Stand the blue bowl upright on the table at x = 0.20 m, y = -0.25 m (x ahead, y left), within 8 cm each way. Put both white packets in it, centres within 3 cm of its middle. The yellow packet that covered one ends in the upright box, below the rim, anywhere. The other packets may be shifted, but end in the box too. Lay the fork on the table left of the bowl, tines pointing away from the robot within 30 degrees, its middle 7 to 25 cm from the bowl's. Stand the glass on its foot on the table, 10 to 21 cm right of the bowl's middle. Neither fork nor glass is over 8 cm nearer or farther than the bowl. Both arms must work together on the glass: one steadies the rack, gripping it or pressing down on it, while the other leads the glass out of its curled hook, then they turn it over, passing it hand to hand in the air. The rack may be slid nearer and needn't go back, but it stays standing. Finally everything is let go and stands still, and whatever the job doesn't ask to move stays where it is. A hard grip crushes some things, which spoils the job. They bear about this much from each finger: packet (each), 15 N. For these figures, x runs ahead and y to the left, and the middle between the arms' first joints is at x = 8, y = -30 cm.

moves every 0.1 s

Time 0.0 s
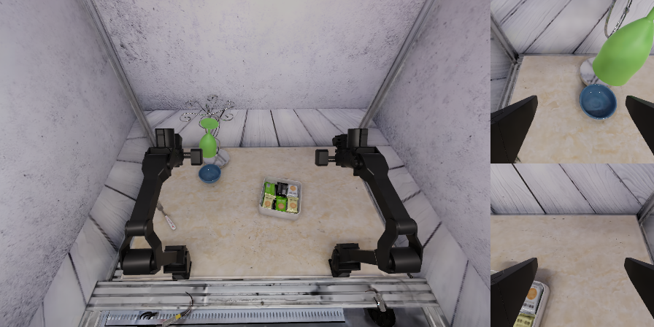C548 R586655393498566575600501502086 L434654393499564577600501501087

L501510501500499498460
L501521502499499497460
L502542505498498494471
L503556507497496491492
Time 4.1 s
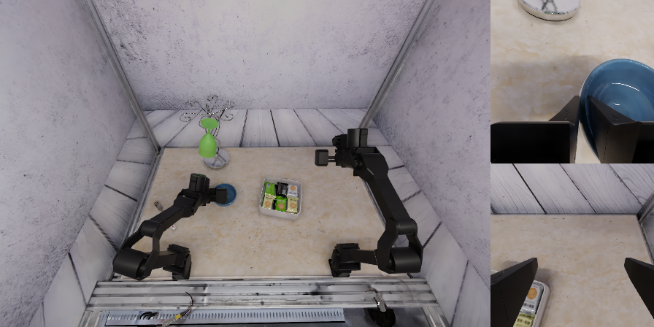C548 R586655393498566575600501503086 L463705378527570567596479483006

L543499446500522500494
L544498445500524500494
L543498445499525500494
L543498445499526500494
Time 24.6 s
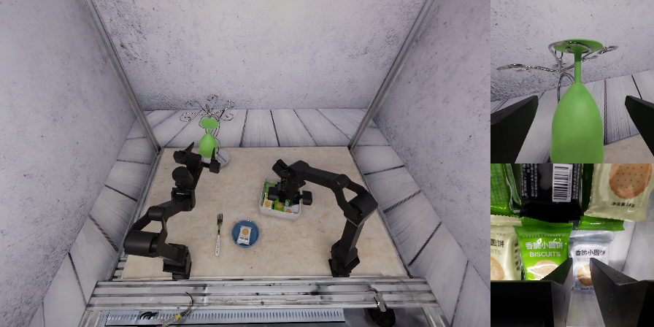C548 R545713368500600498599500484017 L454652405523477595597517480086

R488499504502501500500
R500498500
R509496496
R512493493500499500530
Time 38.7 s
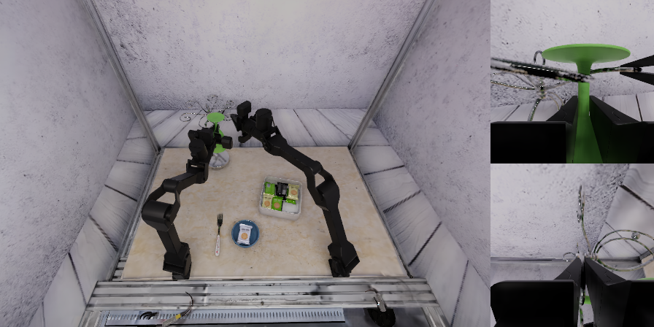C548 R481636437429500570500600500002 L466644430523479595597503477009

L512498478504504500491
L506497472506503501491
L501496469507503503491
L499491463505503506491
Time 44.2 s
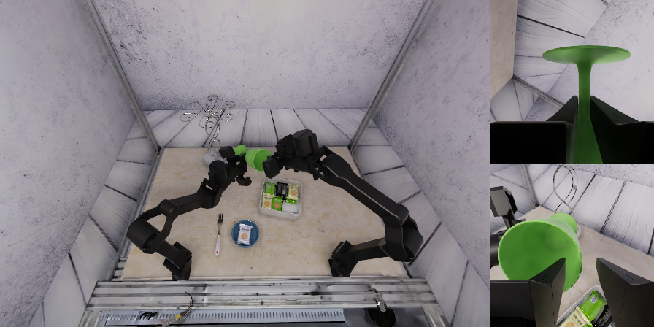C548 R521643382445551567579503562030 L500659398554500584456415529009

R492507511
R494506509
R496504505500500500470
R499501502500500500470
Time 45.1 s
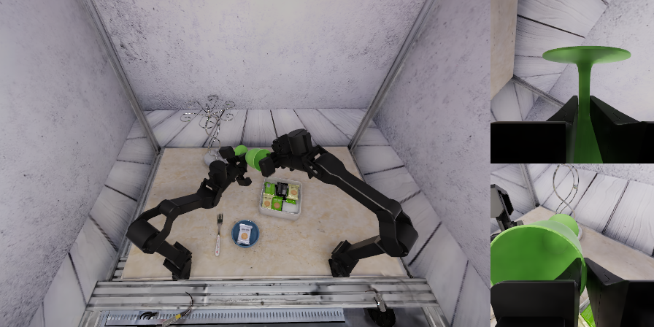C548 R519646385445551566578503562001 L500659398554500584456415529011

L500500500500500500531
L500500500500500500527
L499501500500500500505
L494500492500500500538
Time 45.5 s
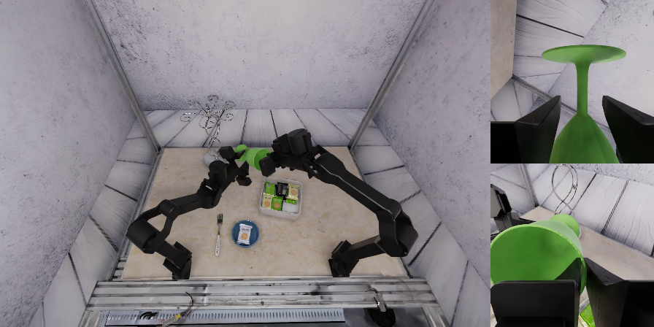C548 R519646385445551567578503562001 L500659398554500584455415529041

L490501485499500500538
R504506490495498495499 L483502474499500500525
R508511481490497491499 L478503466
R514517469483495485499 L476502463
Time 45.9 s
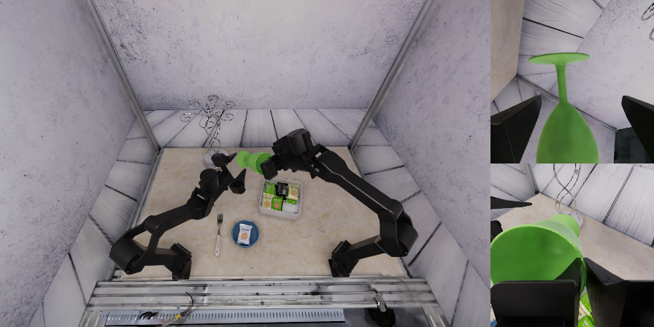C548 R521648380449561560577502564001 L492659387554501584456415529080

R517521460478494482499 L477501465
R520523457476494480499 L483500475
R520523457477493480499 L489500484
R521522457477492479499 L495501492
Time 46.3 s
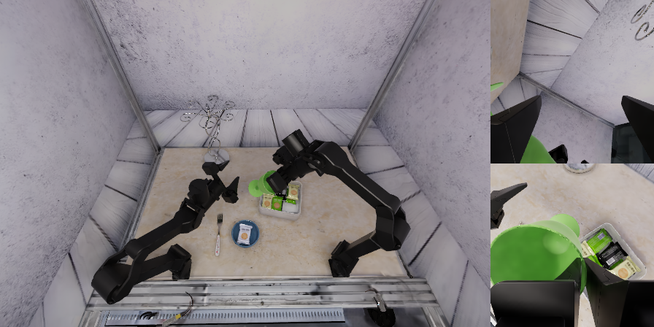C548 R529657363465588532572503570001 L486658378554500584456415529080

R521521456477492479499 L499500497
R519521459483492485499
R518522462489492491499
R515527469492494492499
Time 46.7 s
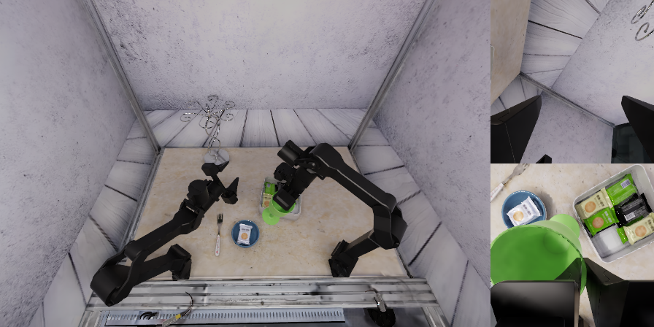C548 R536664349480597511565505576001 L486659377554501584456415529080

R513530475492495491499
R510535485490497489499
R508538491488499487499
R505533495492500491499
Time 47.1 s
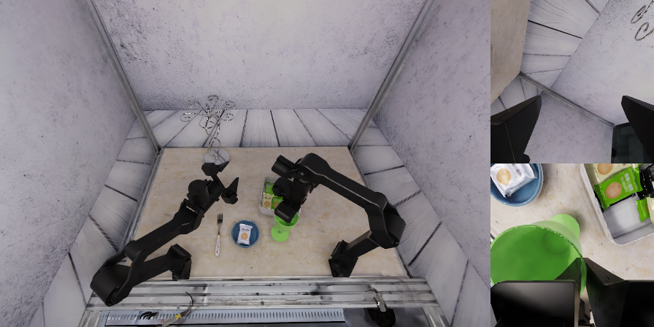C548 R541679342496600496562506578001 L486659377554501584456415529080

R504525497497500496499
R501515499
R501510499
R500505500500500500524
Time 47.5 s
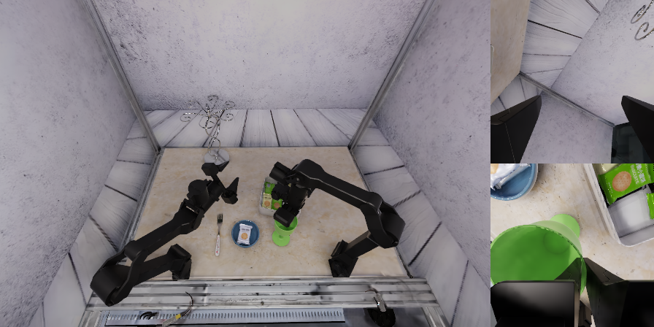C548 R541685341498600495562506578001 L486659377554500584456415529080

R501502500500500500524
R500500500500500500519
hold
hold
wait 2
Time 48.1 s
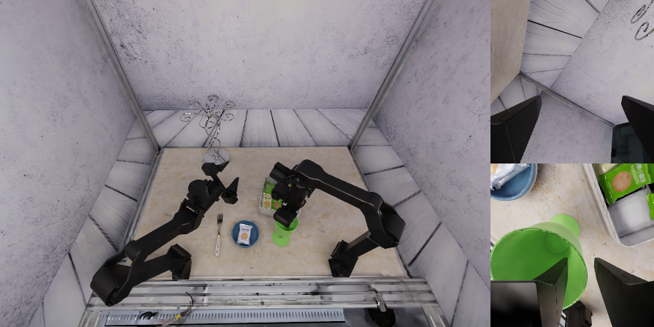C548 R541685341497600495562506578026 L486659377554500584456415529080

R501492500500500500522
R501483500500500500522
R502475502503500504537
R504471504507500508524
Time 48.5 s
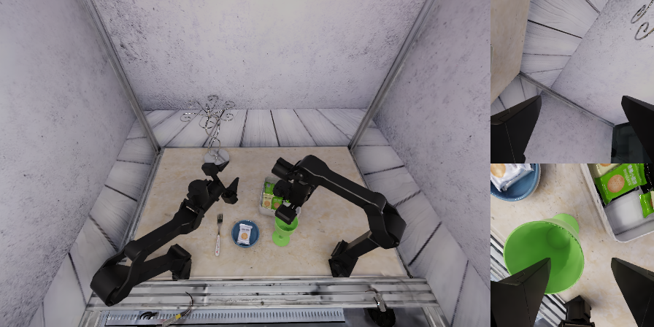C548 R542678342495600497562505578068 L486659377554500584456415529080

R511469510509500511514
R518469514510500512500
R516478512508500510500
R510486507505499506500
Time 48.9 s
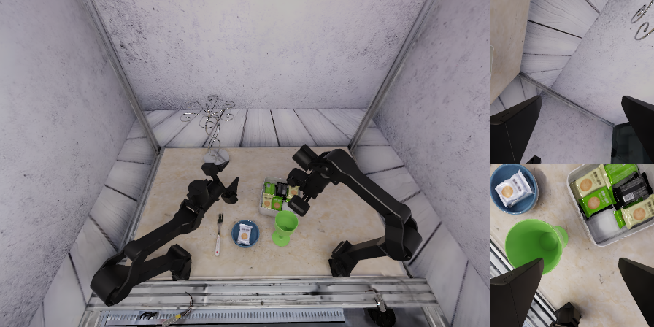C548 R548668346480598509562505579074 L486659377554500584456415529080

R504494503502500503500
R501497501
hold
hold
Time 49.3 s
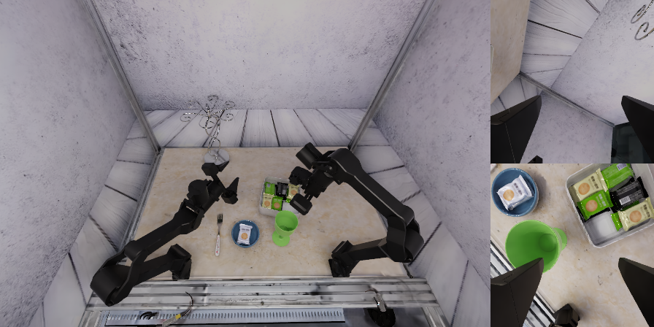C548 R548666347479597510561505579074 L486659377554500584456415529080

hold
hold
hold
hold
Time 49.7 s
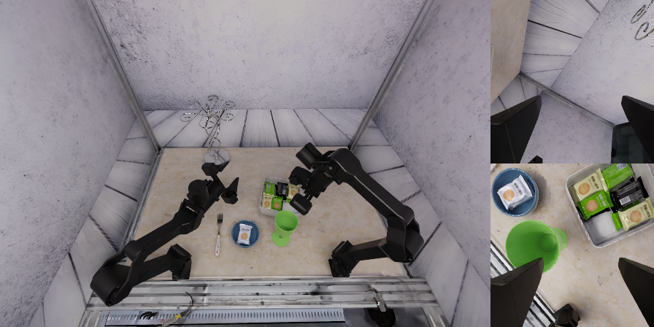C548 R548666347479597510561505579074 L486659377554500584456415529080

hold
hold
hold
hold
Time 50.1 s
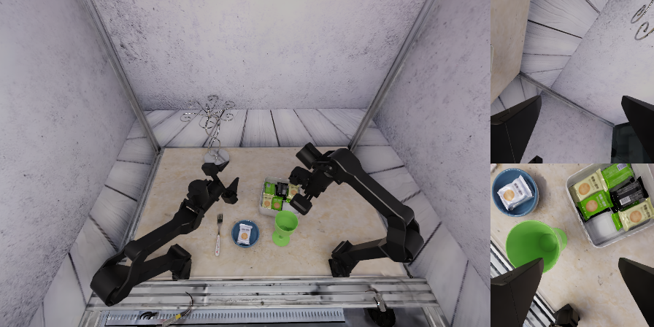C548 R548666347479597510561505579074 L486659377554500584456415529080

hold
hold
hold
hold
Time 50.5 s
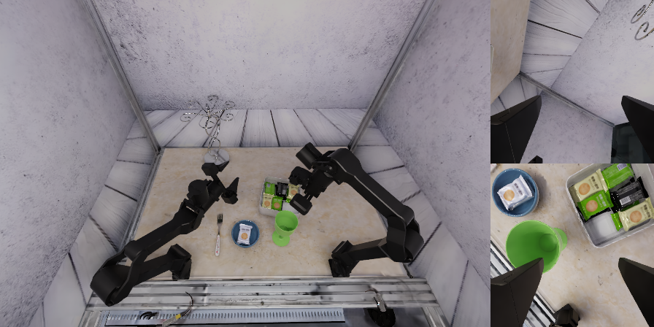C548 R548666347479597510561505579074 L486659377554500584456415529080

done
